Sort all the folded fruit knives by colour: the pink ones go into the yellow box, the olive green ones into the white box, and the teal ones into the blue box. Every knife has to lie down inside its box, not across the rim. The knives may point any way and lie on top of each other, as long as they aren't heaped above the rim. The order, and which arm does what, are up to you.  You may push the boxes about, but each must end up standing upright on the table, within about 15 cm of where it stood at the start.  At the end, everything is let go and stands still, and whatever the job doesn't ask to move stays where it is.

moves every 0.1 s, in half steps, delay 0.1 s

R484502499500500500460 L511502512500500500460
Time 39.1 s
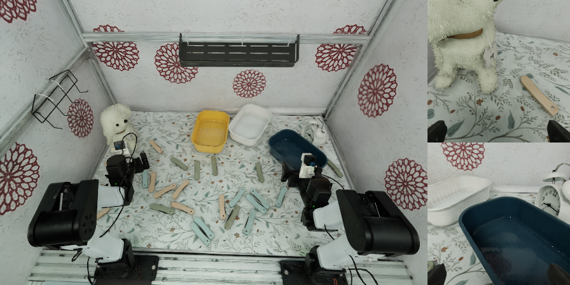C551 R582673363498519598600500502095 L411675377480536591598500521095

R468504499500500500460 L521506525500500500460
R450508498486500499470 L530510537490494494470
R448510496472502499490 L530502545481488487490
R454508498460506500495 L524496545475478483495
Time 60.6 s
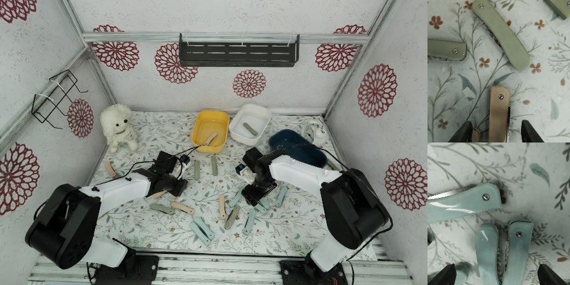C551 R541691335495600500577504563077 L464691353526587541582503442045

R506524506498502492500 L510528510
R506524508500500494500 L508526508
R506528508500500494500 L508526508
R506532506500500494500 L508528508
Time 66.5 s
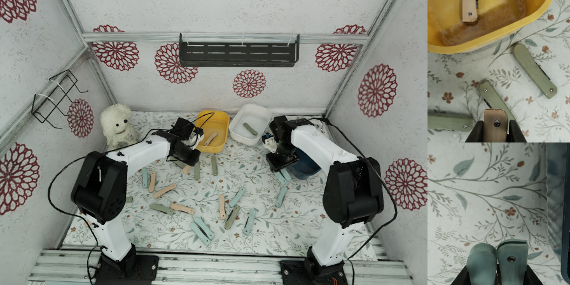C551 R564675358504600505592495540046 L478679375528590533583495444023

R554452552510510500500 L561430607517498479500
R556454554510510500500 L561430607515498479500
R557458556510512500500 L561432607515498479500
R559462555510512500500 L559436605515498479500
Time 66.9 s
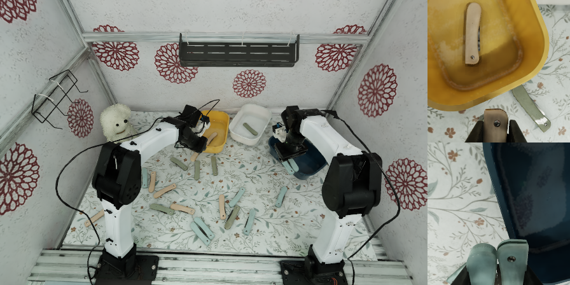C551 R575671368505600508595493530046 L486675390531589534583491445023

R559470555510512500500 L557440602513498479500
R558476553510512500500 L557444602513498479500
R556490552510512500500 L555458600513498479500
R552500552512512499500 L552474596511498479500
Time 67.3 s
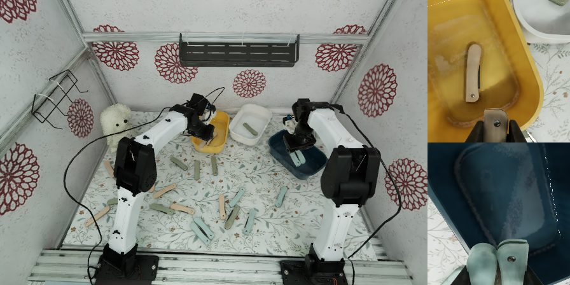C551 R585671377507599511597491521046 L494673403535587534583488446023

R544518546512512499500 L546500580511498481500
R536530546516514499500 L539518570511498481500
R526536543518514499500 L528528551511498481500
R518536535518512499500 L526516549515498479500
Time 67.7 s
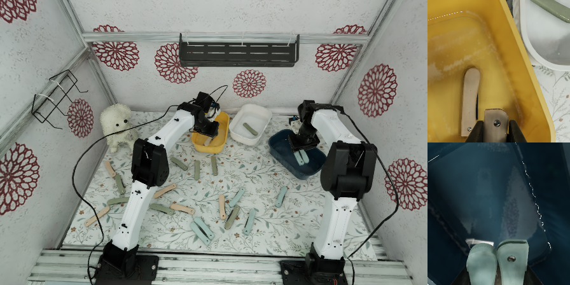C551 R592678382508599510598491515046 L499680411536587532584485448023

R513530529516512499500 L524508549519498479500
R509510528516508499500 L522500543517500481500
R507502528516508499500 L520498541517500483500
R507500524516506501500 L522488543521500483500
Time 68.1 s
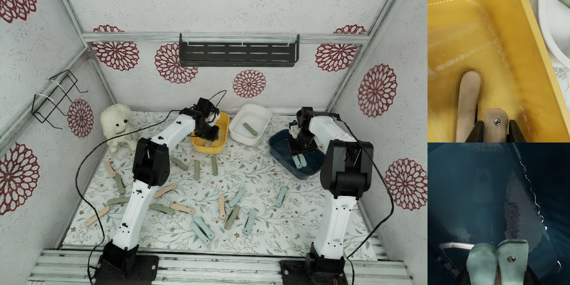C551 R593686383509599512599490510046 L499687411538587531584482449023

R505504520514506501500 L522484545521500483500
R505502516512506501500 L522480545521500483500
R505496520512506501500 L522470547523500481500
R503496520512506501500 L522476545523500481500
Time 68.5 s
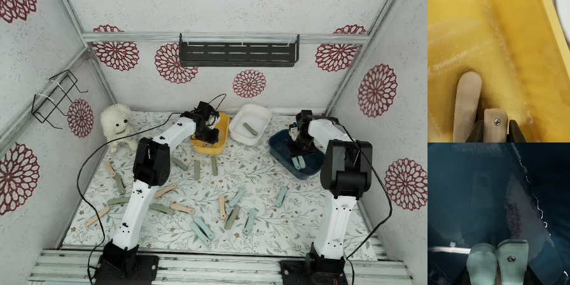C551 R594690383509599514599490508046 L499692411538587530584481449023

R503498518510504502500 L520478543521500483500
R503500514510504500500 L520468547523500483500
R503494514508504500500 L520464543521500485500
R503488514508504500500 L518464541519500485500
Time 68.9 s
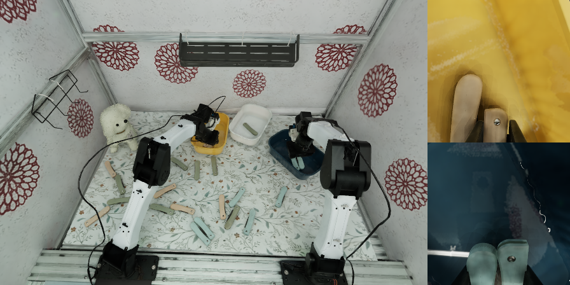C551 R594692384509598515599490506046 L500695412540586531584480449023

R503480516510502502500 L518464539519500485500
R503478516510502502500 L518464539519500485500
R503480516510500502500 L516464539519500485500
R503478516510500502500 L516464537517500487500
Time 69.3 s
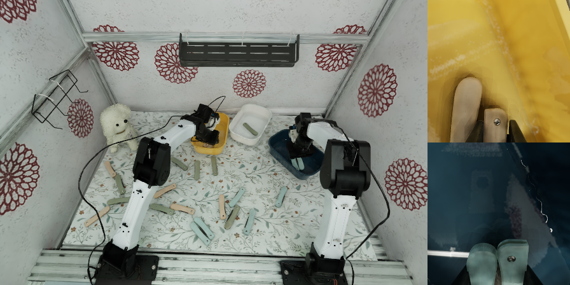C551 R594693384510598515599490505046 L500695412540586532583480449023

R503480516510500502500 L516464535517500487500
R501480514508500502500 L513466531516500489500
R498482510506500500500 L513470527514500491500
R498482508 L511476520510500494500
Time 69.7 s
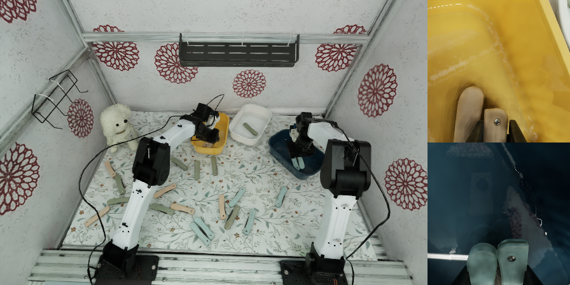C551 R595693385510598516599489505046 L501693414543583535583479448023

R498482506 L507480514508500496500
R498482506 L504490508
R498484506
R498484504
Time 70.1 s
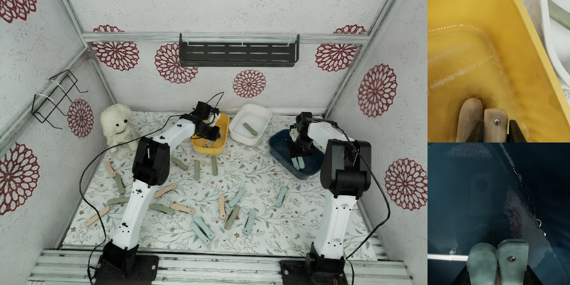C551 R595692385510598517599489504046 L502691417546580539582479447023

R498490502
R498496498
hold
R500502496
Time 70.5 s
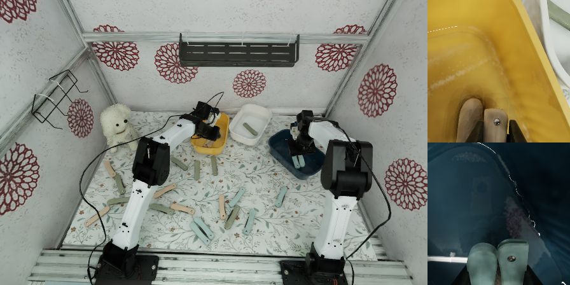C551 R595690386510598519599489504046 L502691417546580539582479447023

R500502496
R500502496
hold
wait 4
R500502500500500500525 L498500498500500502523
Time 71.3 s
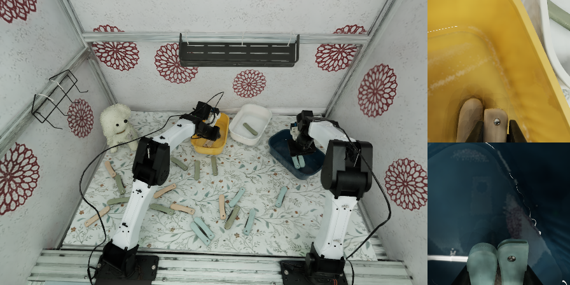C551 R595690386510598518599489504046 L502691417546580539582479447023

R500500500500500500525 L498500498500500502523
R500500500500500500514 L498498498500500502514
hold
R500490500 L496482494
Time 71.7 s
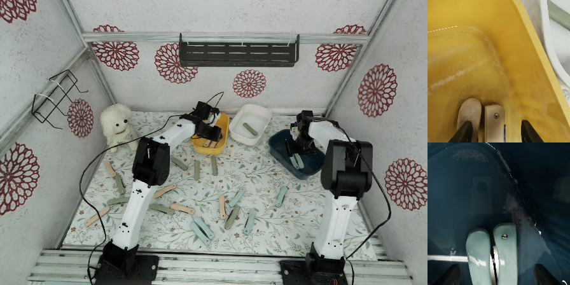C551 R595690386510598518599489504070 L502691417546580539582479447045

R500480498 L492466492
R502462496502498502500 L487440485498496504500
R504450492 L485412479500492504500
R505442488504494502500 L485386471502488506500
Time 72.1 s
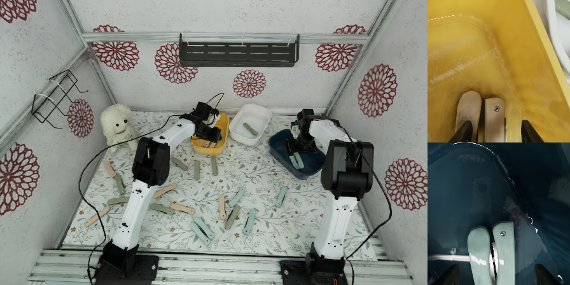C551 R595688386510598519599489504070 L501692415544582536583479448045

R511444485504490504500 L488370464504484506500
R519452479504486504500 L488386447504482506500
R525458477504486504500 L493414428500482508500
R531468475504484504500 L498450412496484510500
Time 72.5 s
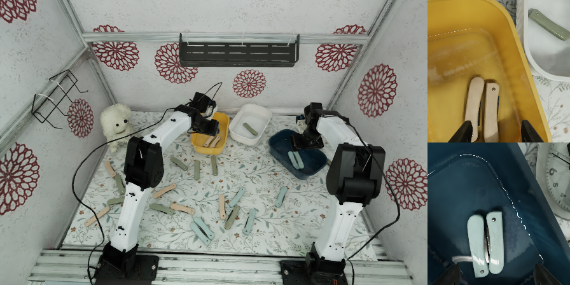C551 R597677384509597524599490506070 L498674410539583540587481454045

R533478472504482506500 L500468412496482510500
R537492468502482506500 L498484412496480510500
R537500468500482506500 L498488416500480508500
R537504470502480506500 L502488422504478506500
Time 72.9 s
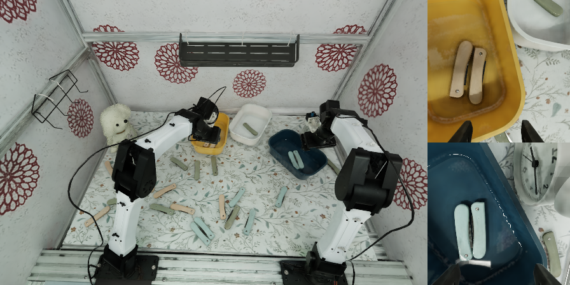C551 R605671381506596528599491509070 L498672394531587538591485460045

R537506472504480504500 L505490426506478506500
R537508474506480504500 L507492428508478506500
R539508478510480504500 L507498430508478506500
R539508482510480504500 L503502430508476506500
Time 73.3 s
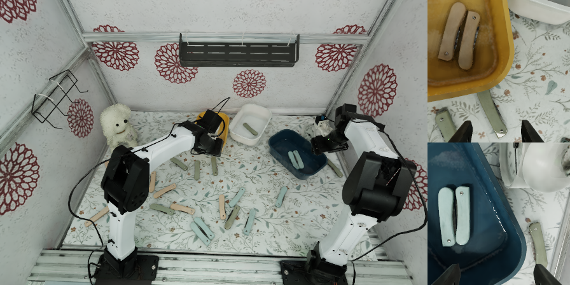C551 R612670375503595530599493514070 L499674379524589538594489467045

R539510482510478504500 L503504432508476506500
R539512484512478503500 L503506432510474504500
R537516482512478503500 L503508432510474504500
R537518482512478503500 L501510430510474506500
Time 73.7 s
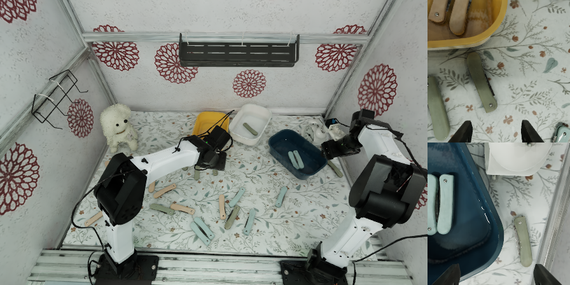C551 R620670372500594534598493518070 L500677367518590540596493474045

R537520484512478503500 L501510432510474506500
R535524486512478503500 L499512432510474506500
R533528486512480503500 L497512430510474506500
R530536489514480503500 L495514430510474506500
